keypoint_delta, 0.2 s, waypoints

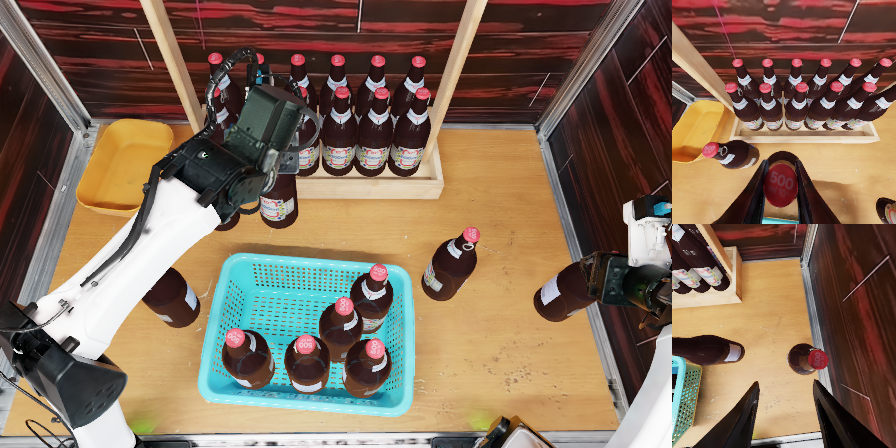R 425 599 264, 5 78 62, 100 -1 -7, 56. L -88 552 458, -2 60 80, 100 -1 3, 29. Camera 867, 3 88 48, 100 -3 0

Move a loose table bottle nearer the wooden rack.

R514494501507503503515504488 L489499516417484507475483498
